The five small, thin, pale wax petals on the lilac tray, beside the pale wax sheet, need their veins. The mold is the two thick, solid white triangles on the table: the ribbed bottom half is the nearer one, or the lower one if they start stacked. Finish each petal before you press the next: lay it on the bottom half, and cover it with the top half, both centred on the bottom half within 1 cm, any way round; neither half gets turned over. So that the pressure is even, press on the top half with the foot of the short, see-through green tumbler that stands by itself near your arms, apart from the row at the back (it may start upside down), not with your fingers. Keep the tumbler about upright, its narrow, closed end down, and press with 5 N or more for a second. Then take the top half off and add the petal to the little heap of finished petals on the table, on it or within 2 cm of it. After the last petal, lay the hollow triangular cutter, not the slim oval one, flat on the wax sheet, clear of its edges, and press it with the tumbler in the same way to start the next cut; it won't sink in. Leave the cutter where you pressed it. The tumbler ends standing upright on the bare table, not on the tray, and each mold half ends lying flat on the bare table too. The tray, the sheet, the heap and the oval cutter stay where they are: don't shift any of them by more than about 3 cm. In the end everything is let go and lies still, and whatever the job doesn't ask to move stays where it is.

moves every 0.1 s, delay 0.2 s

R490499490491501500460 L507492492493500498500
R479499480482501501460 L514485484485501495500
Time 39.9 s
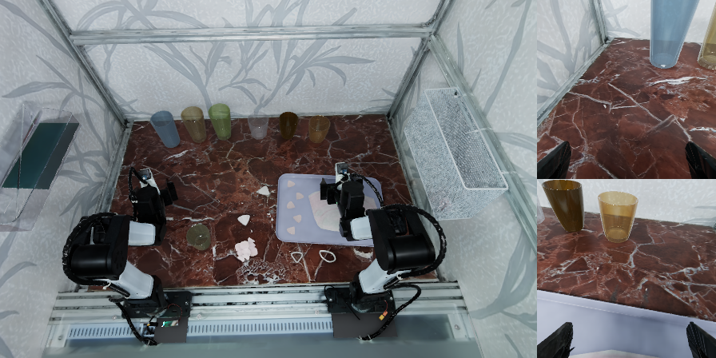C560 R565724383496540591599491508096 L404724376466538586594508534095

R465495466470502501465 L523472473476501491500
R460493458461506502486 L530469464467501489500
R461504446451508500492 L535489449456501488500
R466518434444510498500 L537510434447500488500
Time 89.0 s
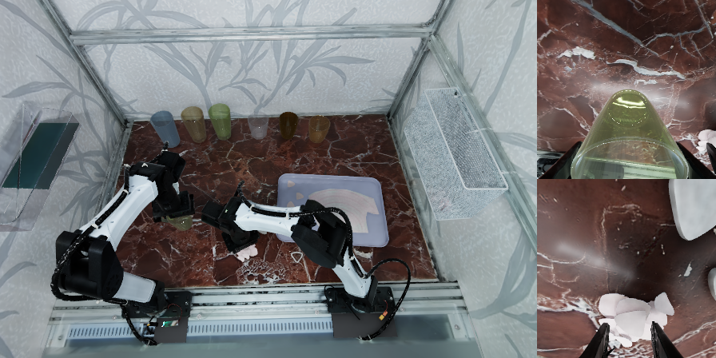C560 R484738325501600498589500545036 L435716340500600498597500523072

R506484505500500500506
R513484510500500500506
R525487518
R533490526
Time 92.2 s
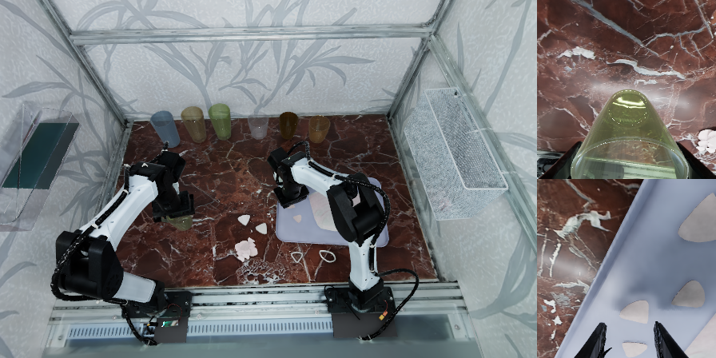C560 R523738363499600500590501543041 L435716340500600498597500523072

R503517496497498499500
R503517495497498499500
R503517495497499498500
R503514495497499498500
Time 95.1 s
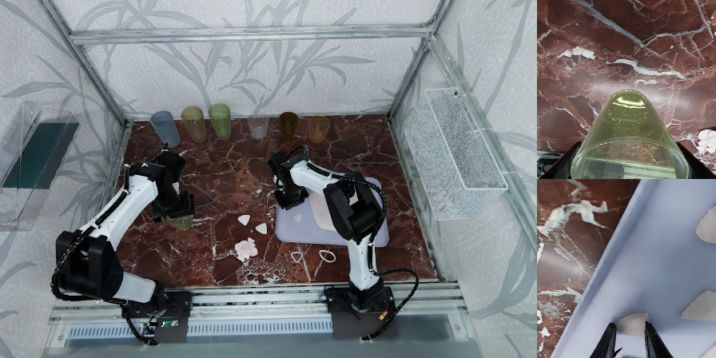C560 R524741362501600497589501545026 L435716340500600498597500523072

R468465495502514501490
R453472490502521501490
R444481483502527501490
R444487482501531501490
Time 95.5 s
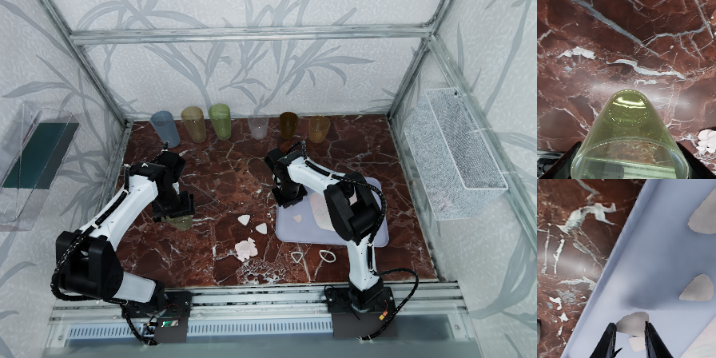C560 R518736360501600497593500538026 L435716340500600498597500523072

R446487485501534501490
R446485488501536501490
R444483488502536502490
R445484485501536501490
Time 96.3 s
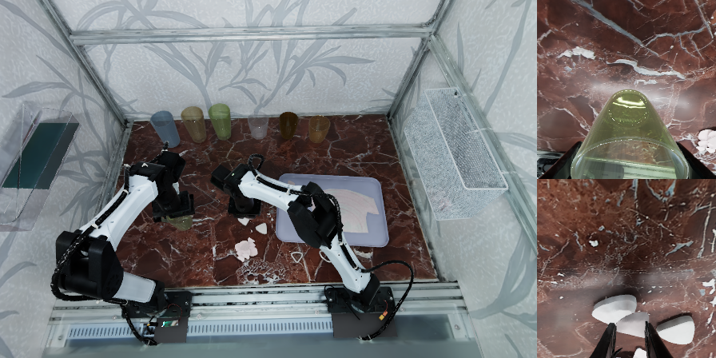C560 R485737348501600498599499489026 L435716340500600498597500523072

R495494502501508502490
R495492502502505502490
R495492502502504503490
R496493502502503502490
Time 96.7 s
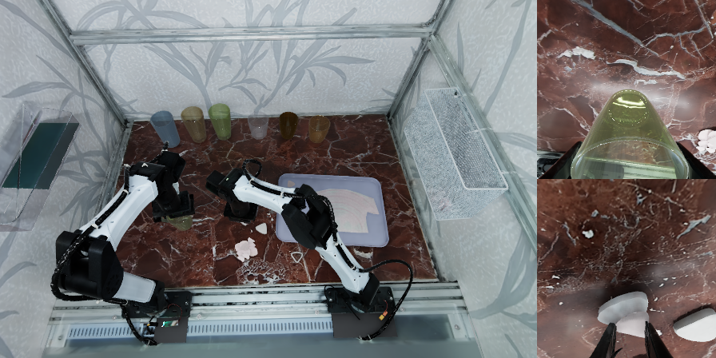C560 R484740347502600497598497480026 L435716340500600498597500523072

R496493502501503502490
R496493502502502502490
R496493502502502502490
R496493502502502502490
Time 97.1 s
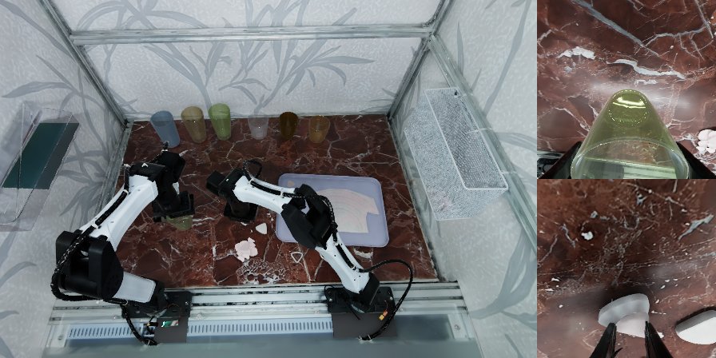C560 R484740347502600497598497480026 L435716340500600498597500523072

R496493502501502502490
R496493502502502502490
R496493502501502502490
R496493502501502502490
R496493502
R496493502
R496494502
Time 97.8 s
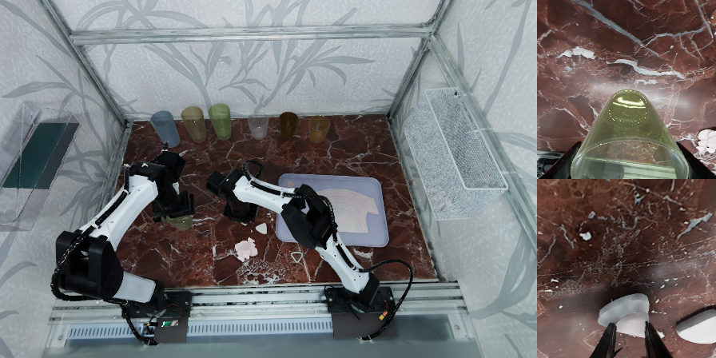C560 R484740347502600497597497478026 L435716340500600498597500523072

R497494502
R497494502
R498495501
R499495500
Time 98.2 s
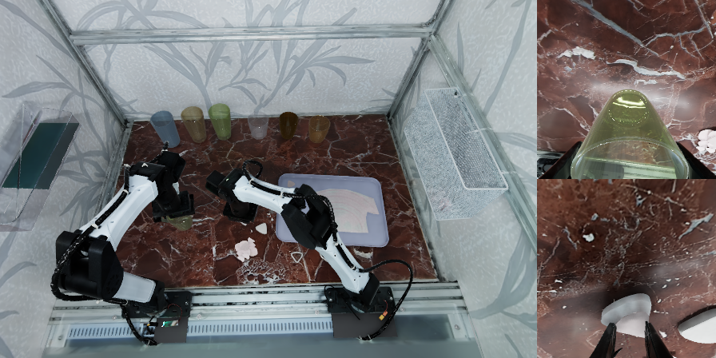C560 R483740348501600498597498477026 L435716340500600498597500523072

R500497499
R502498499
R502498499
R501498499
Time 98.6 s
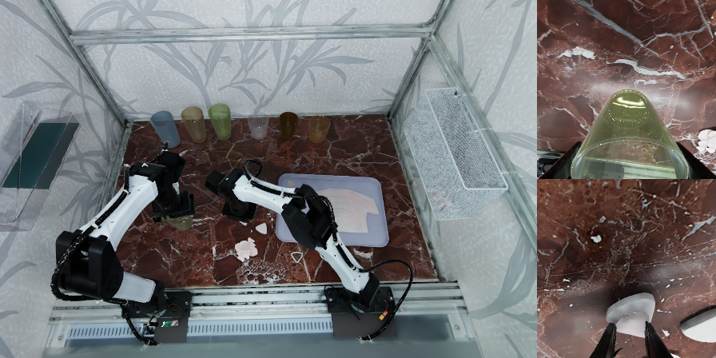C560 R483739348501600498597499477026 L435716340500600498597500523072

R501498498
R501498499
R501498499
R501498499
R500498499
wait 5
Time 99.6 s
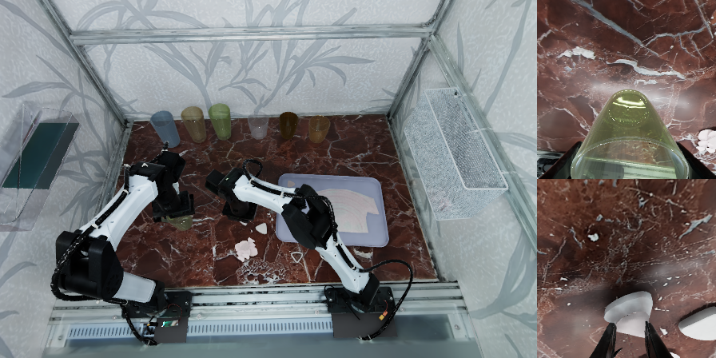C560 R483739348501600498597499477026 L435716340500600498597500523072

hold
hold
R500501500500500500514
R500501500500500500513
R500501500500500500510
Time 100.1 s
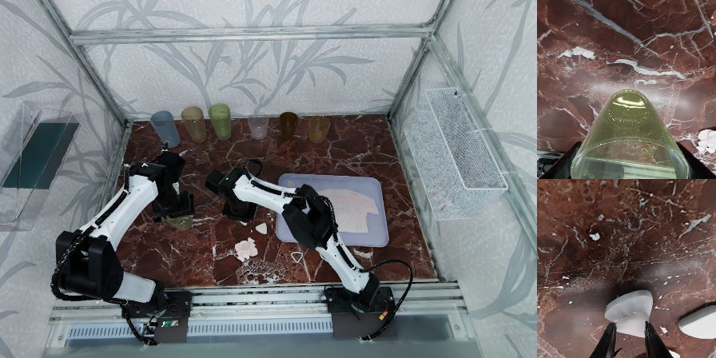C560 R483739348501600498597499477028 L435716340500600498597500523072

hold
hold
hold
R500494500
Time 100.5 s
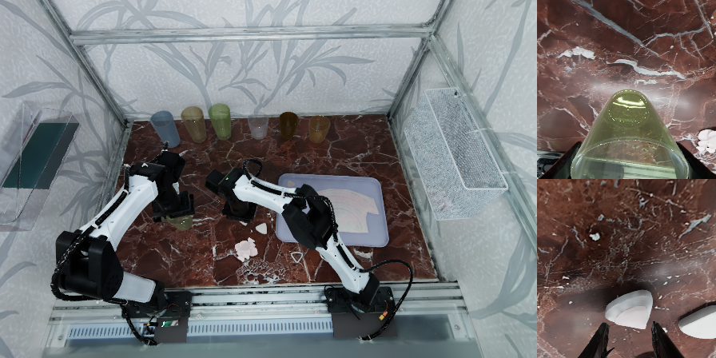C560 R483738348501600498597499477037 L435716340500600498597500523072

R500486500
R503482499500498500521
R505479499501496500521
R514481495501489500512
R521485493500484500500
R527494491500480499500
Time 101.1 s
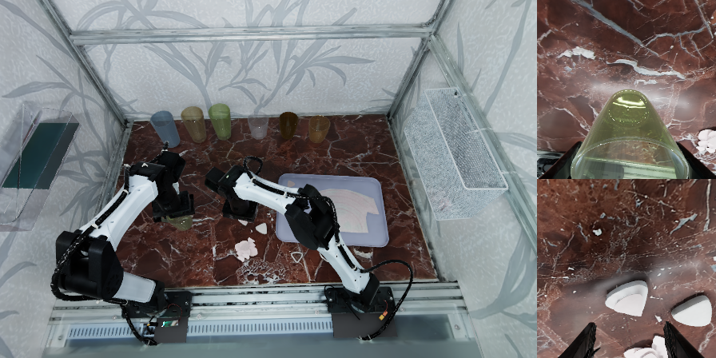C560 R484733347500600498598500480058 L435716340500600498597500523072

R527500493500479499500
R526505494500478500500
R524505495501477500500
R517511498501480501500
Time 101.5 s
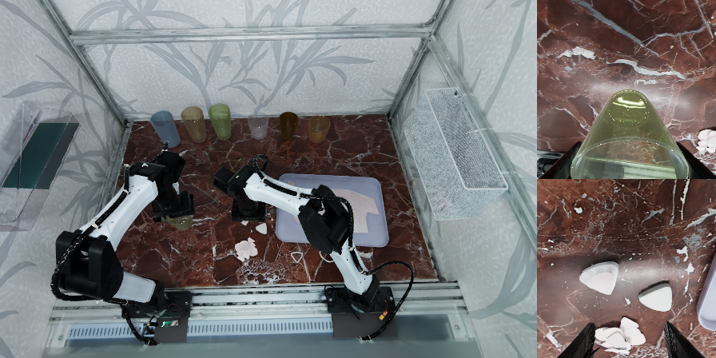C560 R493730343501600497600498498059 L435716340500600498597500523072

R511516501502484502500
R504522503502489502500
R501523504501494501500
R498520506501496501500
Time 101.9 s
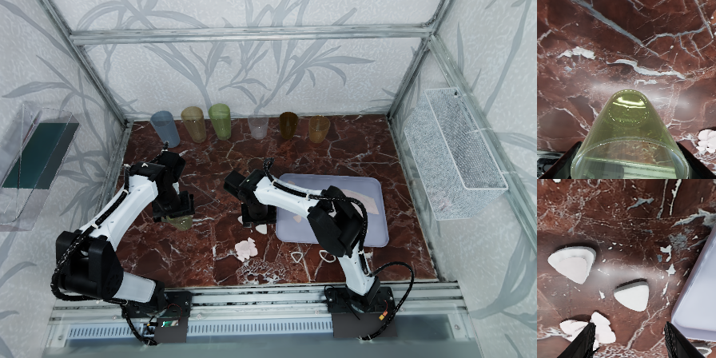C560 R499733341502600497599499515059 L435716340500600498597500523072

R497518506
R500520504
R502522502
R502521502
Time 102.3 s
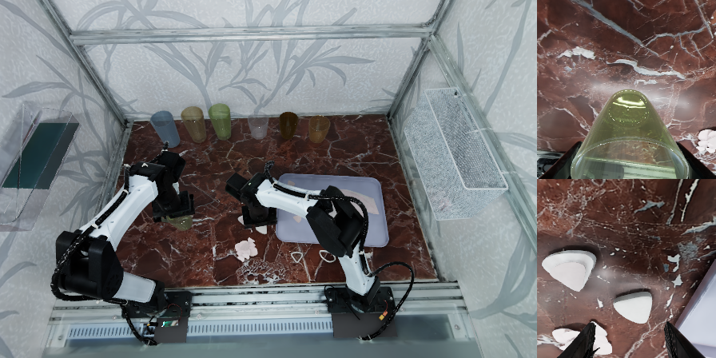C560 R498735342499600499598501517059 L435716340500600498597500523072

R502522501
R503524501
R504523501
R504522500498500497500
